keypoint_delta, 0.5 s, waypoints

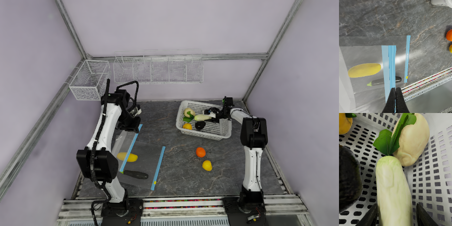R 270 843 672, -68 64 36, 8 -42 90, 56. L -170 651 423, 28 96 3, 94 -26 -22, 3. Camera 886, 0 77 64, 100 0 0

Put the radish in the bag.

R496505499505497516504511489 L499500502497501501506498499
